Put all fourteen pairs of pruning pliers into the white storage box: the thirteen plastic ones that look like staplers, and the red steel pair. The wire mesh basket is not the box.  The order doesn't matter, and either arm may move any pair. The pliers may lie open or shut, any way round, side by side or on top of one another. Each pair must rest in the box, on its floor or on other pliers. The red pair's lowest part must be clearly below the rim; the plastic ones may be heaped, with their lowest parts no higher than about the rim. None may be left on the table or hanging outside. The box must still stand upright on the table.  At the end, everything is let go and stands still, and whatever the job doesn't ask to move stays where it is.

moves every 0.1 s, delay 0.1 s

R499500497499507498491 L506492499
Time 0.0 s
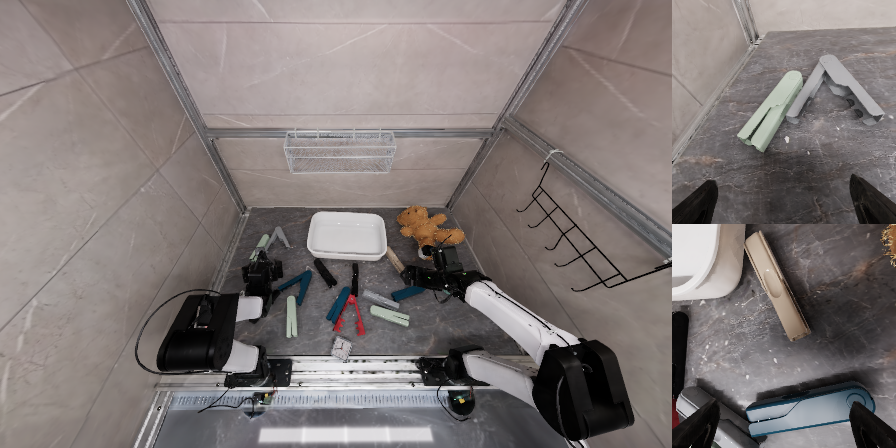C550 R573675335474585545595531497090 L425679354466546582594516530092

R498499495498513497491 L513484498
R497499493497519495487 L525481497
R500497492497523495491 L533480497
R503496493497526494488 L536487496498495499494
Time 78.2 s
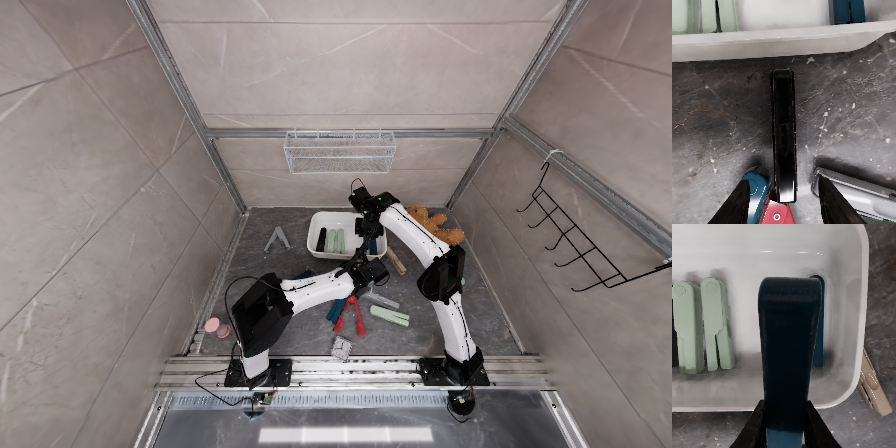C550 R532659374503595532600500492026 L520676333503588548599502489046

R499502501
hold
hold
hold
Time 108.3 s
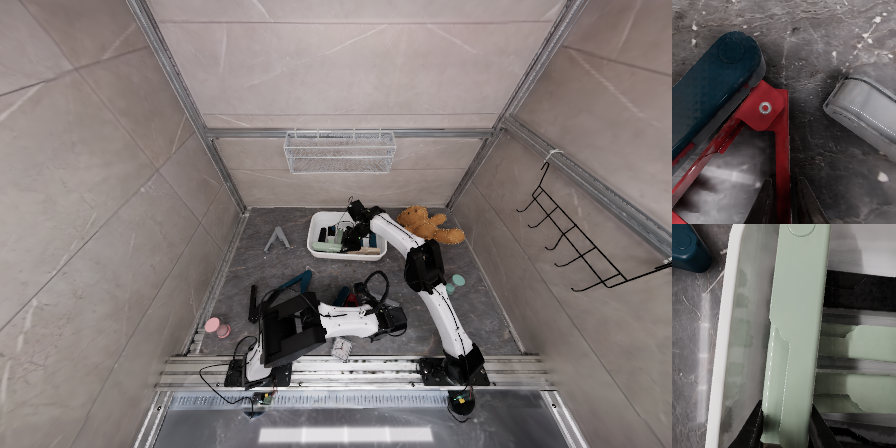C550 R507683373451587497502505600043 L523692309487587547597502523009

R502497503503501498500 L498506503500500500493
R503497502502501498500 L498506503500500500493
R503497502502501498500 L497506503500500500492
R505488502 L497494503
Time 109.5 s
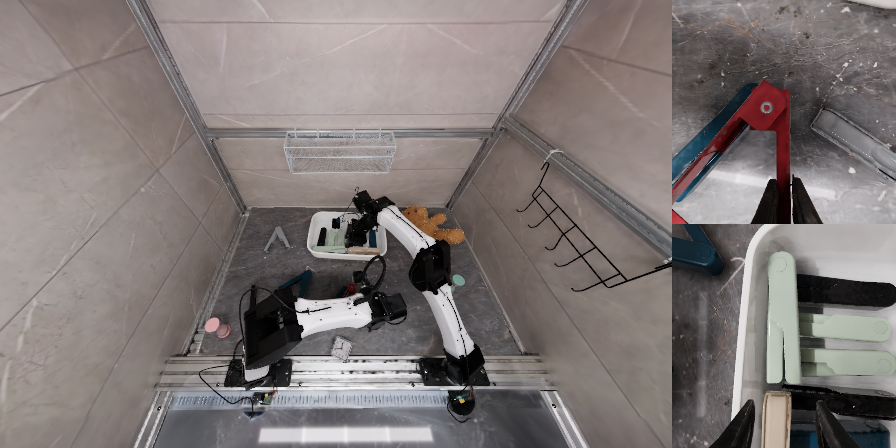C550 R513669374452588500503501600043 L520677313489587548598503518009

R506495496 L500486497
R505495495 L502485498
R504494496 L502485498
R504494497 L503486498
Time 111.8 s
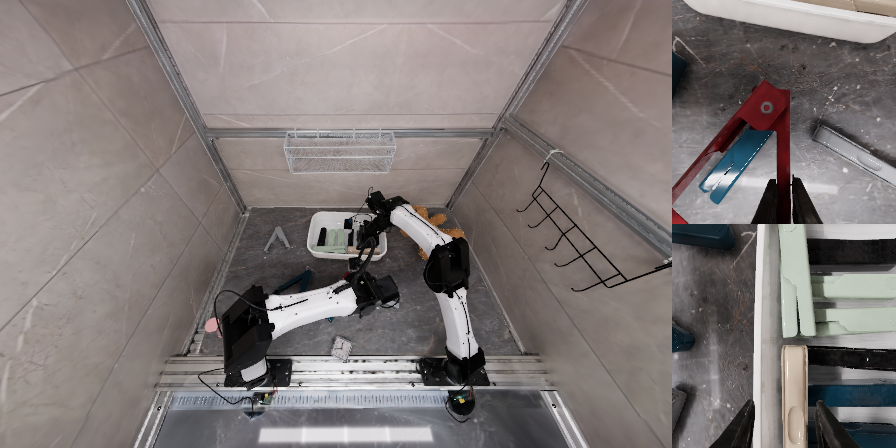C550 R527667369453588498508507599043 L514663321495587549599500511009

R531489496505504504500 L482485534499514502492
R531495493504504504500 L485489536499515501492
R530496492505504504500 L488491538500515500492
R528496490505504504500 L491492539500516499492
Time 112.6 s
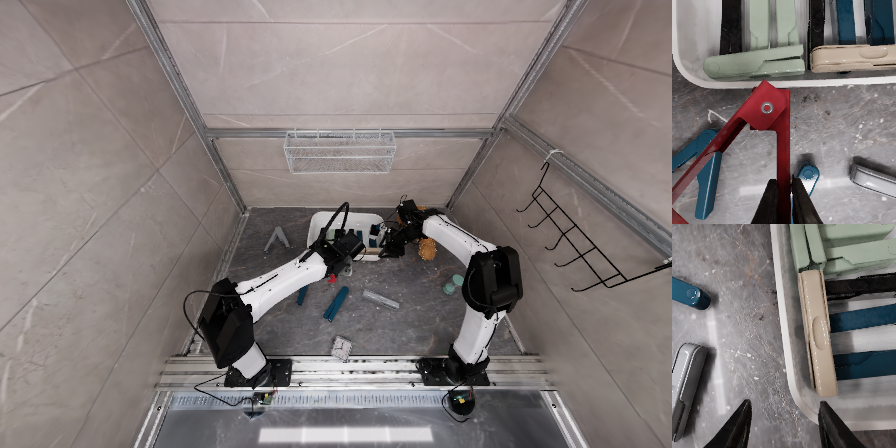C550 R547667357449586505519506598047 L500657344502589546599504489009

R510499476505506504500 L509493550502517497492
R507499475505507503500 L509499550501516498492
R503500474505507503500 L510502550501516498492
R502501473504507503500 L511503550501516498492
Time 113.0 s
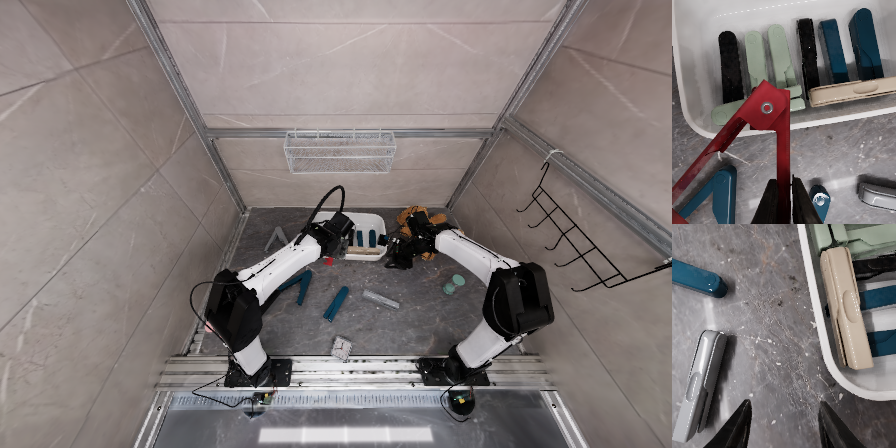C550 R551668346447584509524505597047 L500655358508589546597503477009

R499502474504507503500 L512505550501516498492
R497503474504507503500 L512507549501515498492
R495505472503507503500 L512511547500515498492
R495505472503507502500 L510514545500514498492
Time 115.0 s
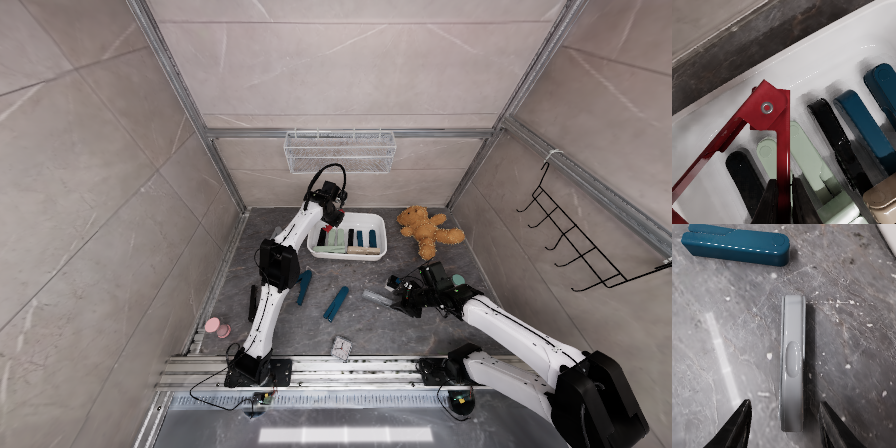C550 R552679314444580520538504592047 L501665399524588541584503445009

R502501506503503499500 L504511505
R502501506503503499500 L504510506
R502502506503503499500 L505510506500501497492
R503502506502503499500 L505511506500501497492
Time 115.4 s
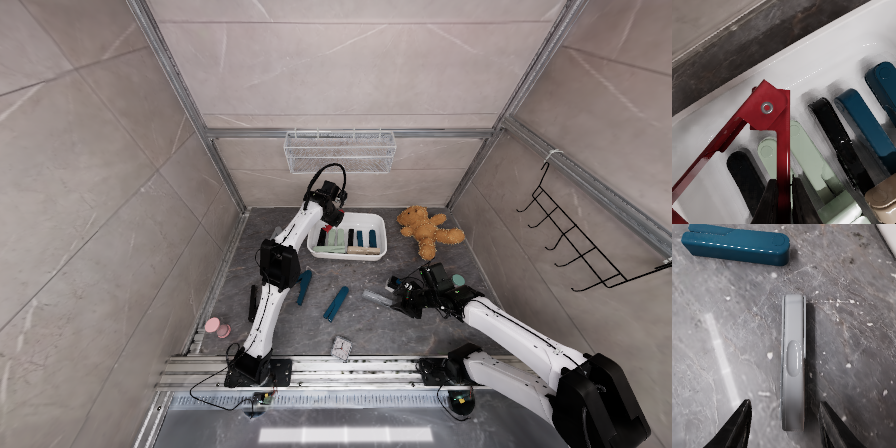C550 R553678314444580521539503592047 L501665398524588540583503445009

R502501505502502499500 L504510506
R501500504 L503508506
R501500502 L501505504
L501501503
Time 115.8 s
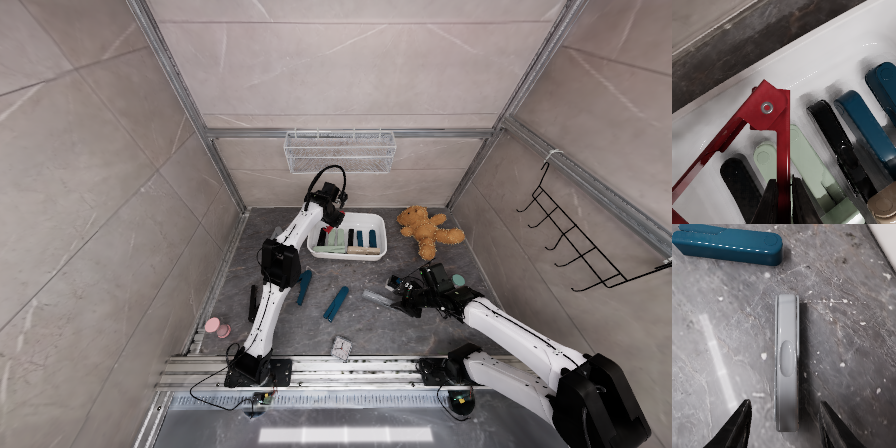C550 R553679316445580523540501591047 L502668400526588539583501444009

L501497502
L500498500
hold
L500499498
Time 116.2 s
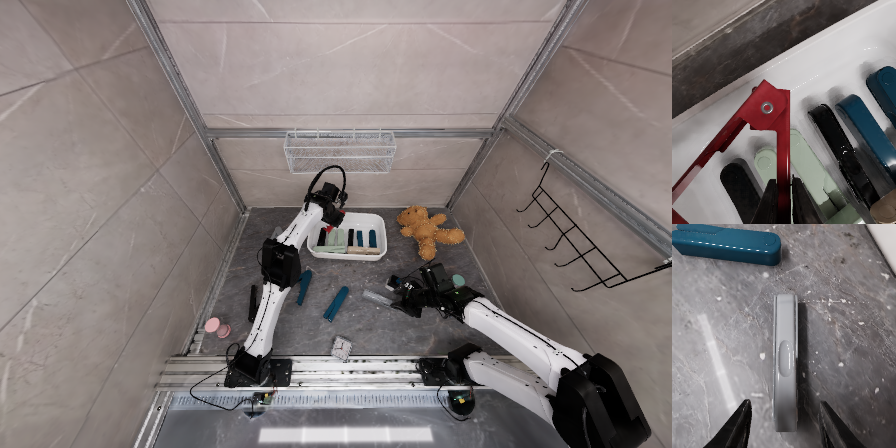C550 R553679316445580523540501591047 L502669400526588540583501444009

L499496499
L500495499
L500495499
L500495499
L500495499
R493508503 L500503500
R486515507 L500511501
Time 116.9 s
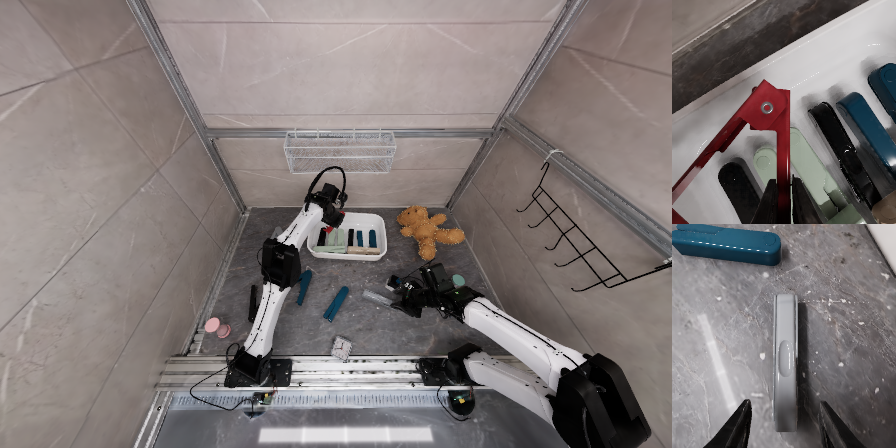C550 R553680316445580523540501591047 L502671400526589538583500444009

R480524512 L501519503501498500492
R475527515501500500500 L503518507503498499492
R476524517 L504512510505498499492
R476521519504501502500 L505509511505498499492
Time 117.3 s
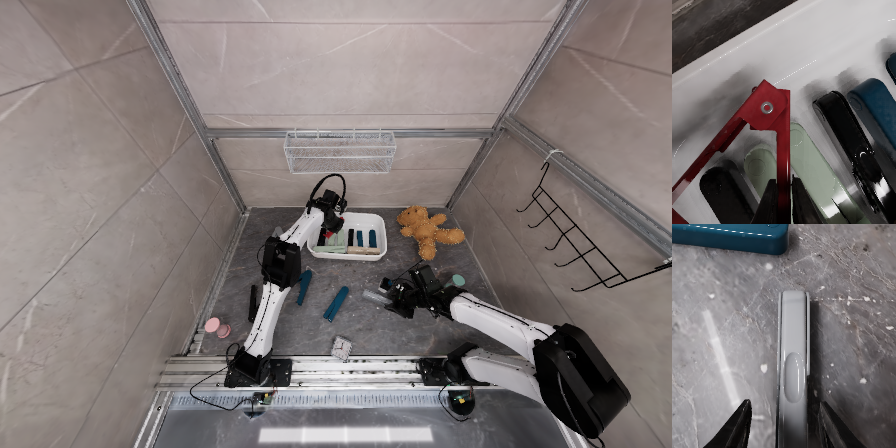C550 R547690317446582519539504592047 L501680399525589537583500444009

R481514518505502503500 L504506510505498499492
R484510516505502502500 L503506509503498499492
R489503512504501502460 L501507505502498500514
R492500509503501502460 L501504504501498500511
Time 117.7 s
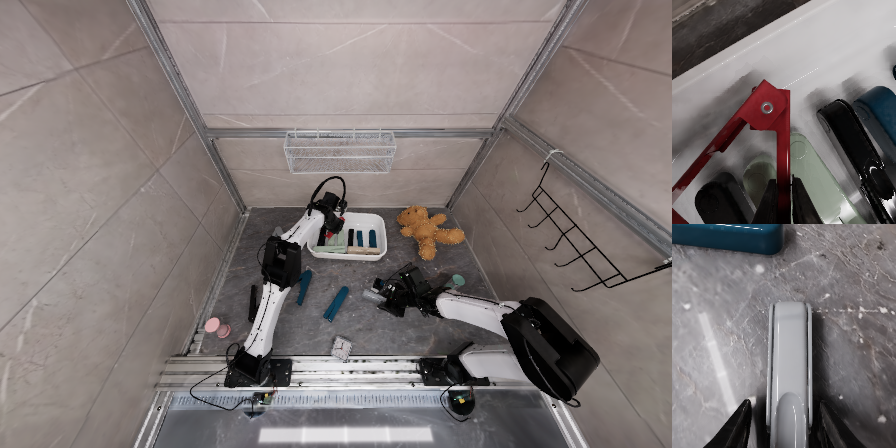C550 R543693320446581521539503592028 L502680401526588540583500444010

R495499506502501501472 L501505503501498500509
R495499504502500501475 L500505501
R496499503502500500475 L499506500
R496500503501500500475 L499506500
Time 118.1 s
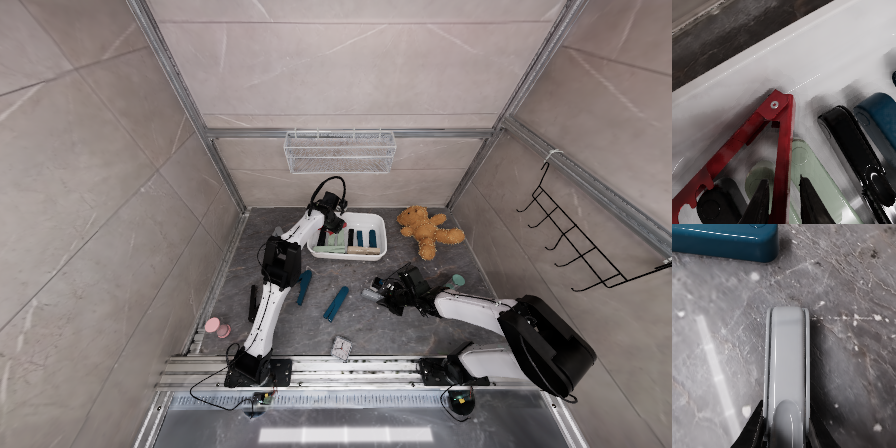C550 R543693321445581522540502592026 L502680402527587541583501445019

R497488502 L498497498
R498476502 L497489496
R498462504501502500490 L495480494
R498452506501503501490 L492470491
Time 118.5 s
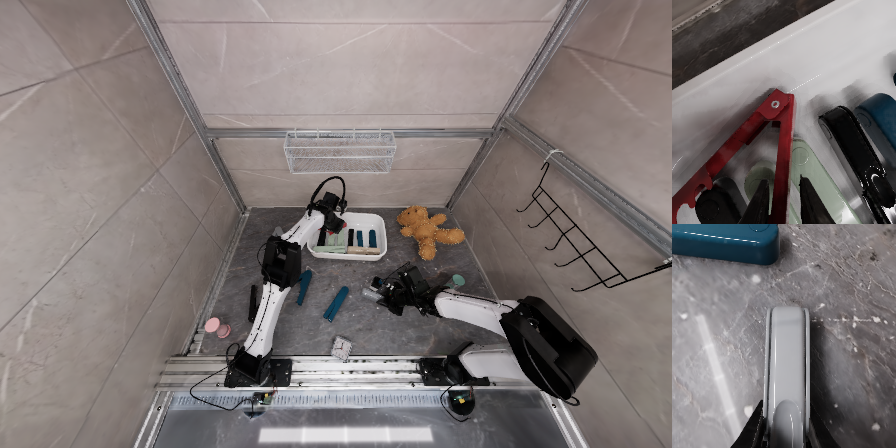C550 R542689321445581523540501591026 L502681401526588540584500445019

R499452507500508500490 L486464490
R502456506498512499490 L480459489
R504461509496516498490 L473462489501495500505
R506461515496519498490 L467472488500491501505
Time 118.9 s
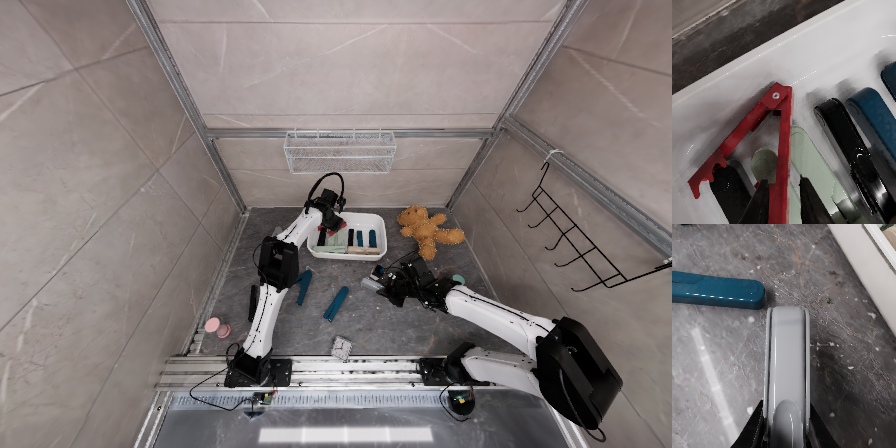C550 R541674325446579530548500588026 L498672399526587542585500447021

R506463523497520498490 L466480488499488501509
R506465527498521499490 L467484488499486501506
R505470531498522499490 L468482491500484501509
R506476534497523498490 L467478494502483500506
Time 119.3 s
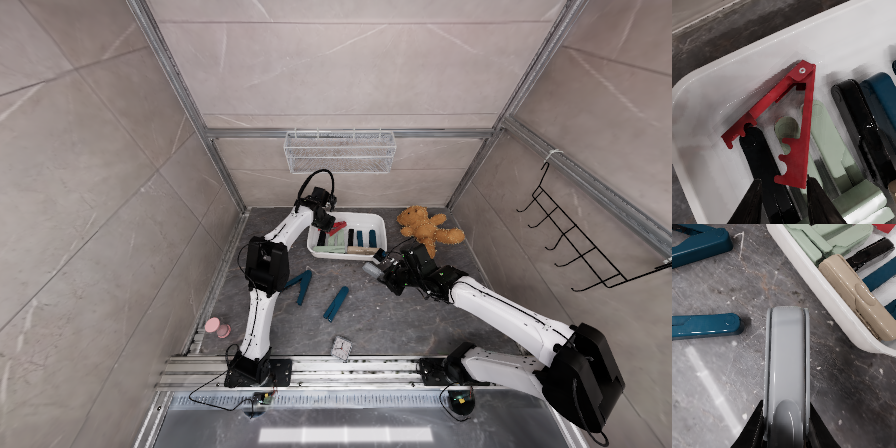C550 R541663334453579539564500577026 L489669394520589541590500457032

R506480538497524498490 L467477495503482500509
R506480540498524499490 L466478494503481500506
R507482542499525499490 L465479495503480500509
R507483543500525499490 L465481494503479500506
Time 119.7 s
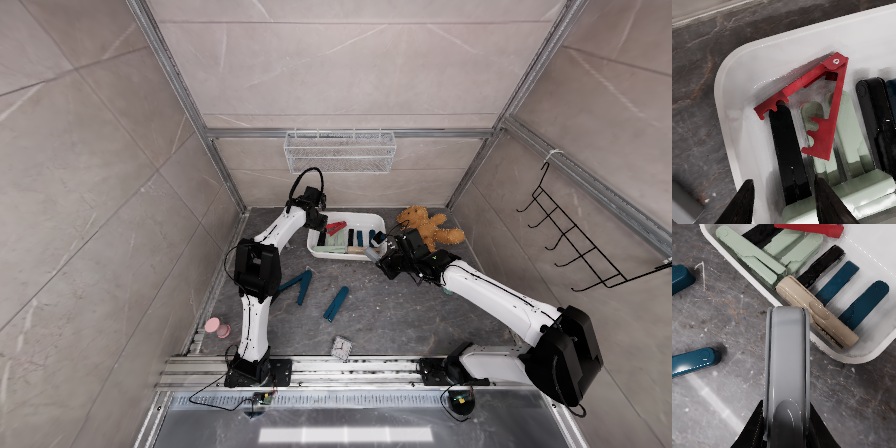C550 R540658345462580546579502562026 L480665392512589545596500473043

R508484545500525499490 L464484494502479500509
R508484545501525499490 L464486493502479500506
R510485546501526499490 L463489493502479500500
R511486546501526499490 L463492492502479501500
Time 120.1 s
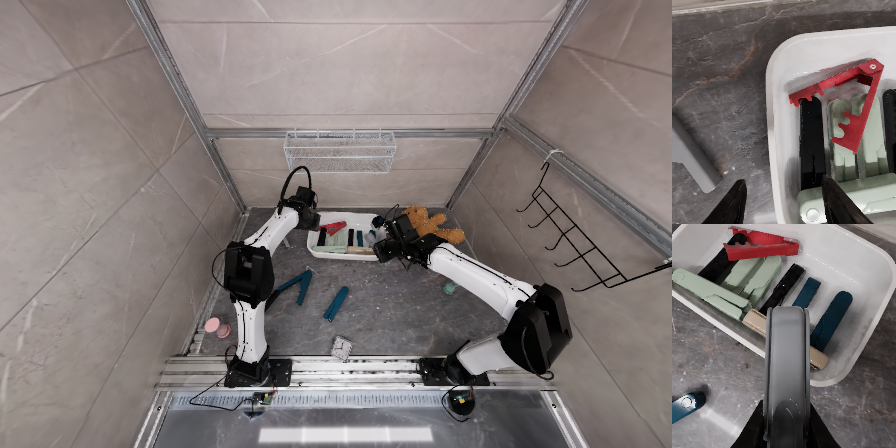C550 R540654361475581554591502540026 L469663389502589546600500495051

R512490546500526499490 L463495492502479501500
R512493546500526499490 L464497492503479501500
R513499545500526499490 L465501493503479501500
R513503544500526498490 L466503493503479501500
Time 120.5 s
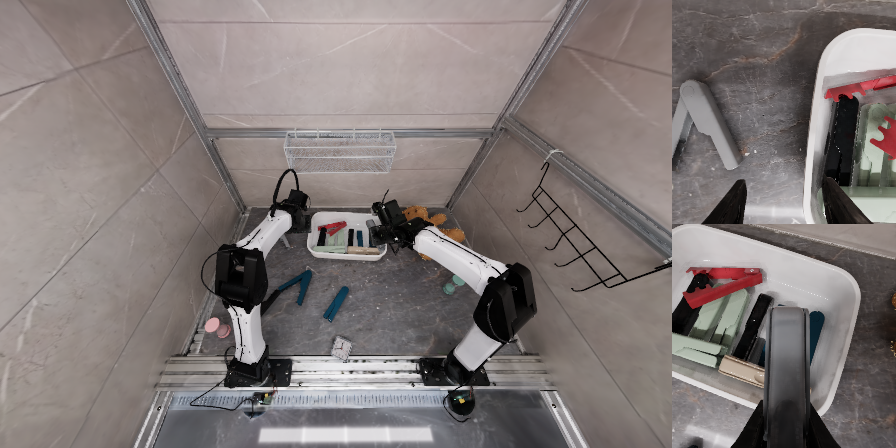C550 R540654375487581558598502519026 L459665386493589545599501514051

R514509542500525498490 L468505495503479501500
R514513540501524498490 L469508495503480501500
R514516535501523498490 L471509496503482501500
R514516529501520498490 L475507497504484501500
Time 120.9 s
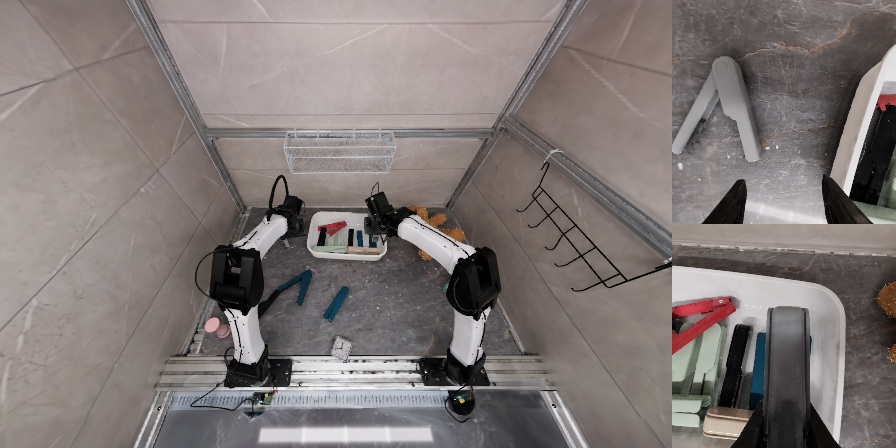C550 R540659386498581558600502501026 L452670384485589543595501530051

R513513524501517498490 L479504498504486501500
R513505515501513498490 L485498500504490501500
R512503513501511498490 L487497501503492502500
R512503511502509497490 L488497500503493502500
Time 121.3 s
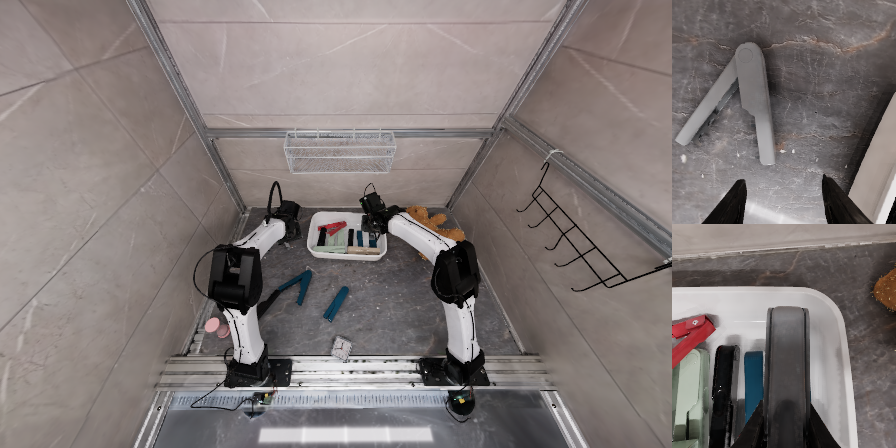C550 R540665391505582558599502489026 L449673384481589542592501539051

R511504512502509497490 L488500499502494502500
R511506510501508497490 L488502497501494502500
R510504511501507498490 L489501498501495502500
R510503510501507498490 L489500499501495502500
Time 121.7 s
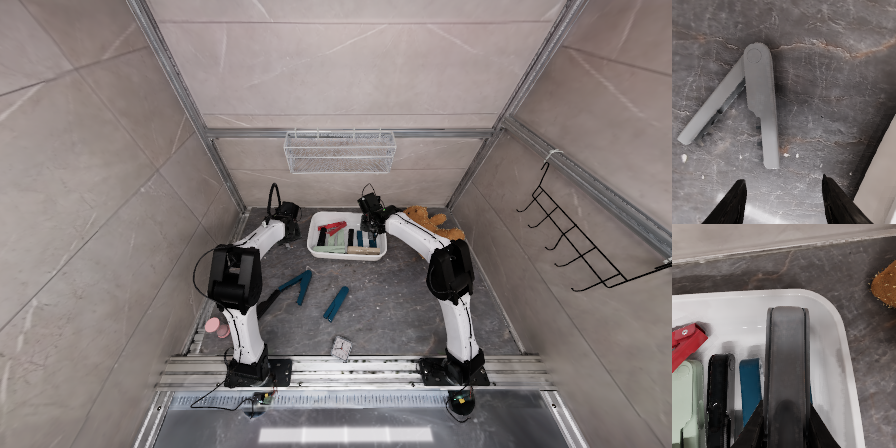C550 R541668393508582557599502484026 L447675383480588542590500543051

R510502510502507497490 L489501498501495502500
R511503509501507497490 L489502498501495502500
R511501507501505497490 L490502497500496502500
R510499506501504497490 L492499498500497502500
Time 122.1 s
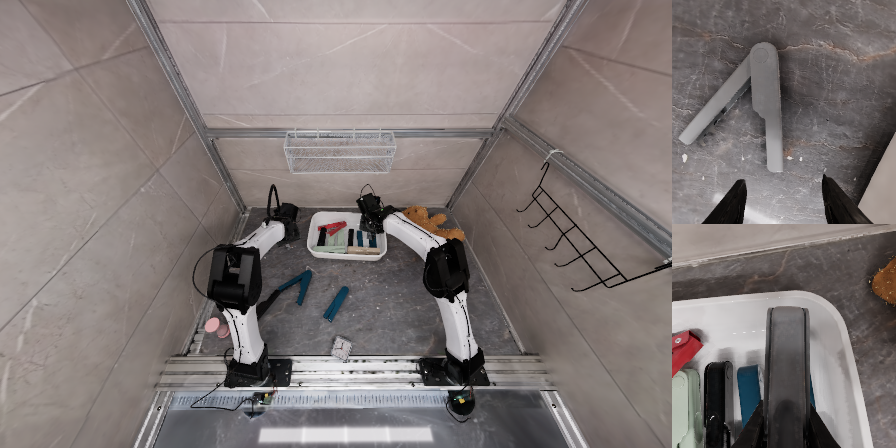C550 R541670395510581557598502480026 L446676383478588542589500546051

R510496505501504497490 L493498499500498502500
R510496504501504497490 L493498499500498502500
R510496504501503497490 L493498499500498502500
R510497504501503497490 L493498499500498502500
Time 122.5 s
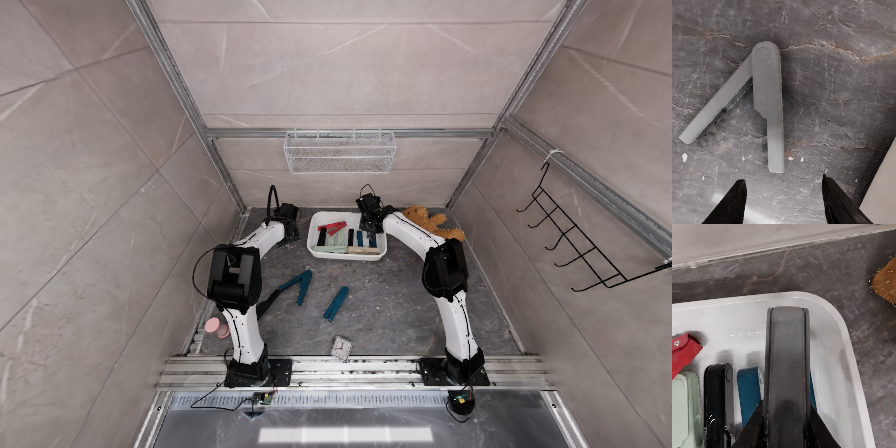C550 R541669395510581557598502479026 L446676383478588542589500546051

R509498503501502497490 L494498499
R506498502 L496498499
R503500501 L498499499
L499499499
